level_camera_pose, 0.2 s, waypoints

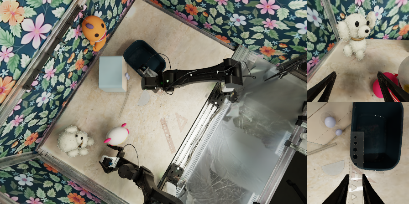R -5 968 216, -29 91 29, 67 -3 74, 30. L -258 987 -179, -88 29 38, 40 3 91, 92. Camera 1088, 0 99 10, 100 0 0
R499742304471591529567497574030 L436747205412529538540503591092

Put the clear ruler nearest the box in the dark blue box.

R495741313467590528566501575025
